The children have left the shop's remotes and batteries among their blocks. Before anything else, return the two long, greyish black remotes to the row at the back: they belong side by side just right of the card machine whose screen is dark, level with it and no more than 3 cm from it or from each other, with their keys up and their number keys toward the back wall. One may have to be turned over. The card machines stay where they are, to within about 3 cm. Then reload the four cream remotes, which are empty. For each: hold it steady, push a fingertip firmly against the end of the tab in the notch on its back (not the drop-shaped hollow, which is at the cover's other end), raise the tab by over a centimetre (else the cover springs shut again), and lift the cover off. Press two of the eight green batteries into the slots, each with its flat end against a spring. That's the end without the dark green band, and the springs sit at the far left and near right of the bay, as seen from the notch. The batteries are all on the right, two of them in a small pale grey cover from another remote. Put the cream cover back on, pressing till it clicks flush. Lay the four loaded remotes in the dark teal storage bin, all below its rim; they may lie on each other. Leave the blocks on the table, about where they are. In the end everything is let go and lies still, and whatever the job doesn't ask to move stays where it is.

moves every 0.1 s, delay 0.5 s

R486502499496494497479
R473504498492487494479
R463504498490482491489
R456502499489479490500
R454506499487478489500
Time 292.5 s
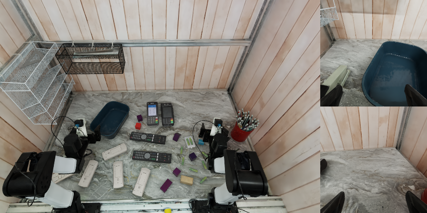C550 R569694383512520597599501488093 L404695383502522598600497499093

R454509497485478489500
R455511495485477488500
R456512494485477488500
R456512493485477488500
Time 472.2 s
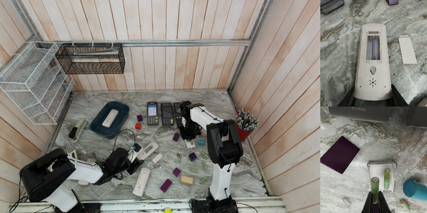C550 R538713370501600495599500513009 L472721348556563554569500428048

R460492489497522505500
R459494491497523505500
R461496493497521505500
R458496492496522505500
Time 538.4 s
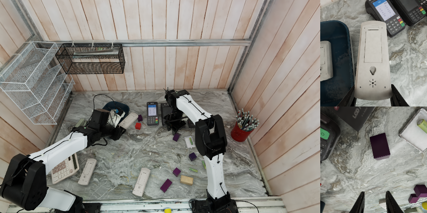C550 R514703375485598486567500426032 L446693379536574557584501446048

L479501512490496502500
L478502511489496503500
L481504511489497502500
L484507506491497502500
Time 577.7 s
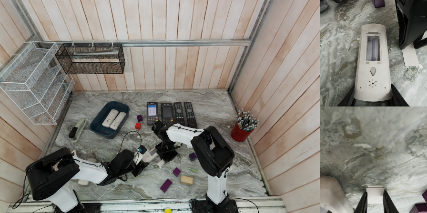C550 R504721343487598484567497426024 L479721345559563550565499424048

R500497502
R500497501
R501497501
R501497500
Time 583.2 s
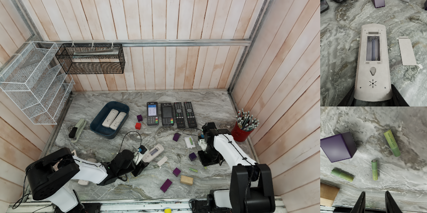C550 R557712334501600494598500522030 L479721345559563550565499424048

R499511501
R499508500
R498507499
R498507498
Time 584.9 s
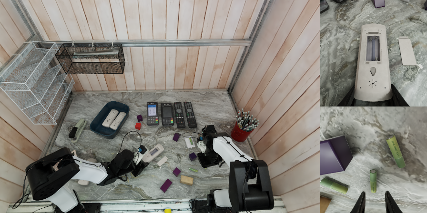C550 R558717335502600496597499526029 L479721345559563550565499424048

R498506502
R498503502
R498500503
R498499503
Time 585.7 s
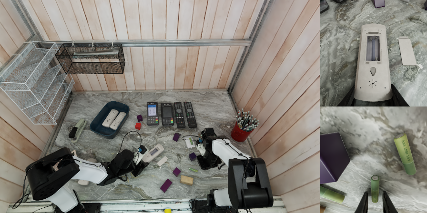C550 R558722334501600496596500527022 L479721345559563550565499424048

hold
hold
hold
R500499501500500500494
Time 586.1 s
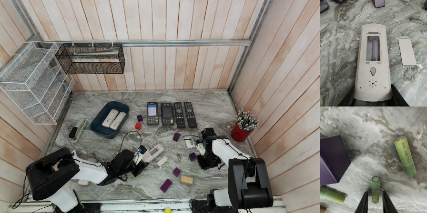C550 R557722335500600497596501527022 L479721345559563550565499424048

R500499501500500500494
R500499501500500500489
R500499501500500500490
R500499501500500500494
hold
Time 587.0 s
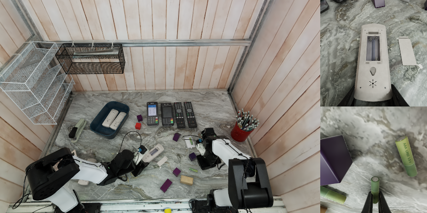C550 R557722335500600497596501527009 L479721345559563550565499424048

R494445501499506501500
R491452495496511501500
R479472489491516502500
R469483489489520503500
R460492495490523503500
R458497500492525503500
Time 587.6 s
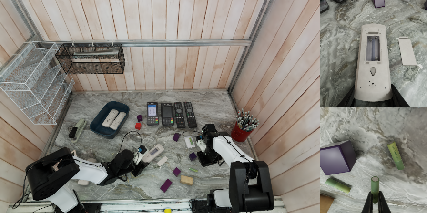C550 R557713338499600500596500527009 L479721345559563550565499424048

R463500502494524502500
R462500505495525502500
R460500507495525502500
R459501509496524503500
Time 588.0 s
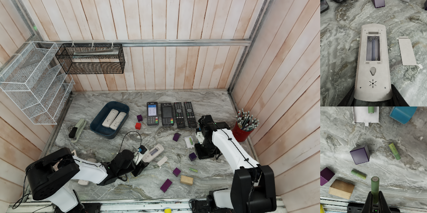C550 R550702339497600498599503516009 L479721345559563550565499424048

R458501510496524503500
R457501511496524503500
R457501512497523502500
R456502511497523502500
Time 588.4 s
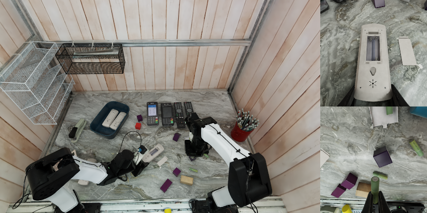C550 R537701340493600493600506496009 L479721345559563550565499424048

R456502511497524502500
R458502511497523502500
R457502512497523503500
R456503512497524503500
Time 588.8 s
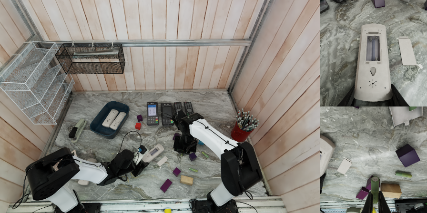C550 R524701343489599491597509477009 L479721345559563550565499424048

R458503511497522502500
R458505511496523502500
R461506510496523502500
R468507508497521502500
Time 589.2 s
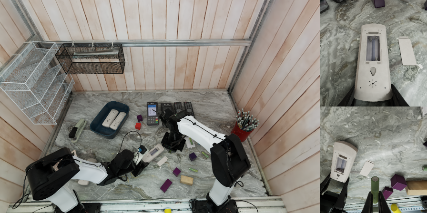C550 R510701346485598490590510458009 L479721345559563550565499424048

R476509506498516501500
R482510505498512501500
R488514504498509499500
R492518502498506498500
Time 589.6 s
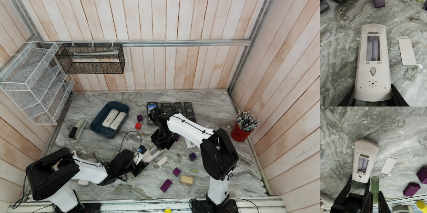C550 R497701350480598491580511441009 L479721345559563550565499424048

R494518500498505498500
R496517499498503498500
R497517498498503498500
R499518497497502497500
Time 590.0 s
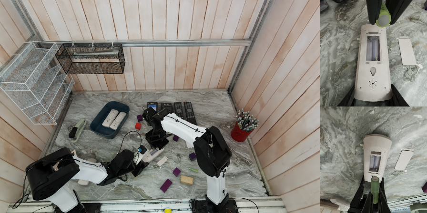C550 R490703351477597491570511430009 L479721345559563550565499424048

R499519496497502497500
R500520495497502496500
R500517495498502497500
R501514495498501497500
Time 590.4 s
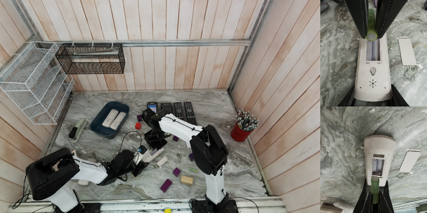C550 R488706352477597491567509427009 L479721345559563550565499424048

R501511495498501497500
R501510496498500497500
R501510496
R501509496
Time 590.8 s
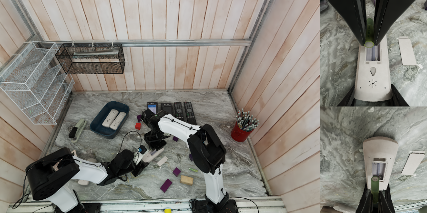C550 R488709353477597490566507425009 L479721345559563550565499424048

R501507496
R501504497
R502503499
R501503499
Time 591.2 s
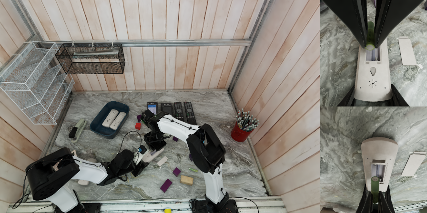C550 R488710352478597489566507425009 L479721345559563550565499424048

R501502499
hold
hold
hold
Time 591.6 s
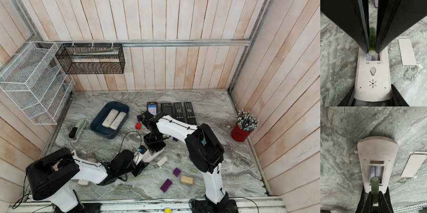C550 R488712351479597488566505425009 L479721345559563550565499424048

hold
R501504500500501500500
R502508499499501499500
R502507499
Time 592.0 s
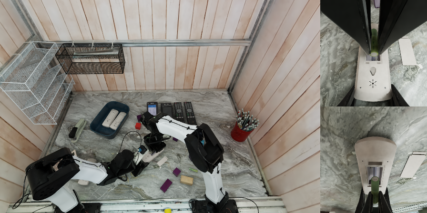C550 R488712351480597487566504425009 L479721345559563550565499424048

R501507500498500499500
R501507500498500499500
R501507500498500499500
R501504500
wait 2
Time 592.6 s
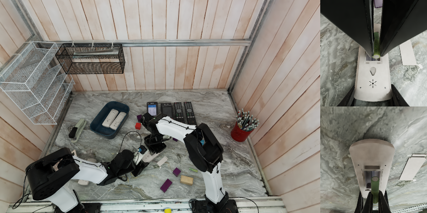C550 R488714350481597486565502424009 L479721345559563550565499424048

hold
R503501502
R506501503
R506501502
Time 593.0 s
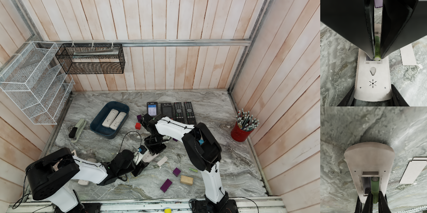C550 R489716350482597485565500424009 L479721345559563550565499424048

R504501501
R504501501
R504501501
R504501501
R504501501
R504501501
R504501501
R504501501
R504501501
R504501501
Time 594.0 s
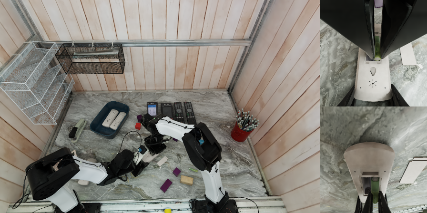C550 R489716350481597484565500424009 L479721345559563550565499424048

R503500501
R503501501
R503491501
R503481501
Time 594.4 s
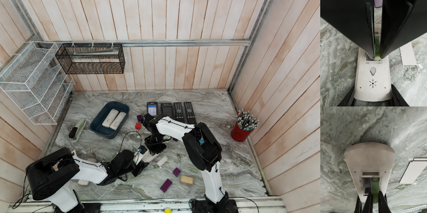C550 R489716350480597484566501425009 L479721345559563550565499424048

R502481501
R500482499
R497484498
R495485499
R492487499502501504500
R489489499503501505500
R487490500503501507500
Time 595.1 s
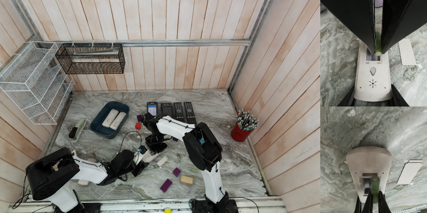C550 R490715351483597484566499425009 L479721345560563550565499424048

R487491502503501507500
R487491502503501506500
R488490502502501506500
R488490501502501506500
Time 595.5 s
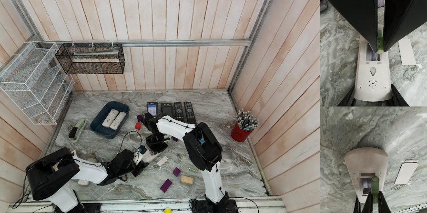C550 R491715351484597484566498425009 L479721345560563550565499424048

R488490501502501505500
R488490501502501505500
R489491500502501505500
R490492500501500505500
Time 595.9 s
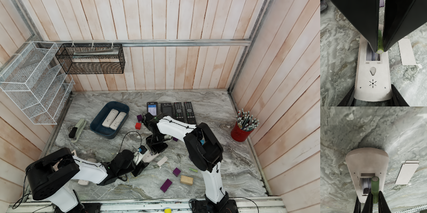C550 R491715351483598485566500425009 L479721345560563550565499424048

R493495500500500503500
R496499499
R498500500
hold
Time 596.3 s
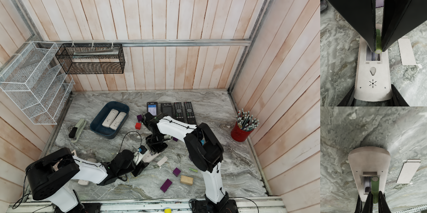C550 R490714351482597487565502424009 L479721345560563550565499424048

hold
hold
hold
R501502499
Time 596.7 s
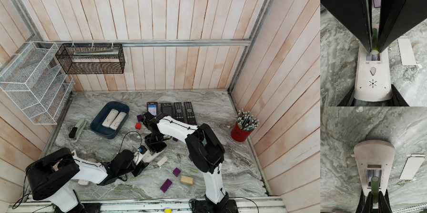C550 R489713351479597488565504424009 L479721345560563550565499424048

R502503499
R502503499
R501503499
R502506498498500499500
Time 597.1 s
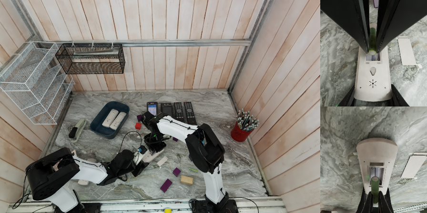C550 R488712351478597488565505424009 L479721345560563550565499424048

R502510497497500498500
R502510497497500498500
R502511497497500498500
R502510497497500498500
R503510497497500498500
R502508497
R502505498
R502504498
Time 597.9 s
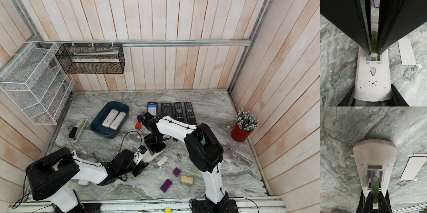C550 R488714351480597487565503424009 L479721345560563550565499424048

R502504498
R504503499
R507504500
R507504500
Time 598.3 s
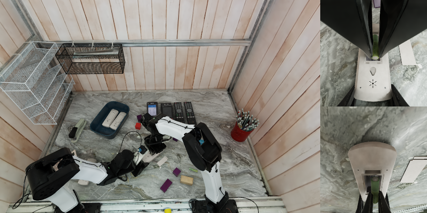C550 R488715351481597485565501424009 L479721345560563550565499424048

R506504499
R505504498
R505504498
R505503498
R503502499
R502501499
R502501499
R502501499
R502501499
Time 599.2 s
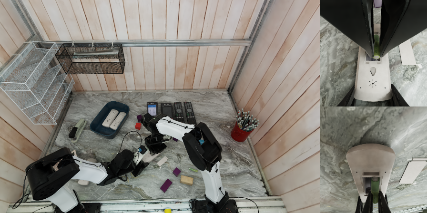C550 R489716350481597484565500424009 L479721345560563550565499424048

R501501499
hold
R501501498
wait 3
R501501499500501500504
hold
hold
R502501499
R502501499
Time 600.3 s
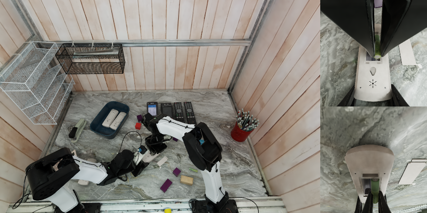C550 R489716350481597484565500424009 L479721345560563550565499424048

R502501499
R502501497501500497500
R502501494502499496500
R503501495502499496500
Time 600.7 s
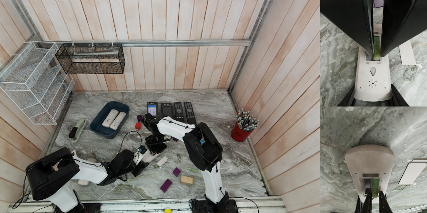C550 R489716350480597484565501424012 L479721345560563550565499424048

R502501496502499496500
R502492497501499497500
R502482497
R502483497
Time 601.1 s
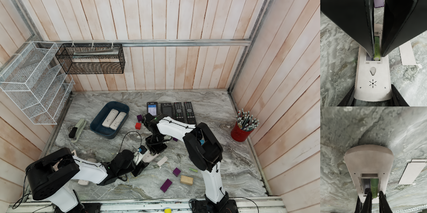C550 R489716350480597484565501424012 L479721345560563550565499424048

R501483497
R497487500502499500500
R492489505505499503500
R487490510507499505500
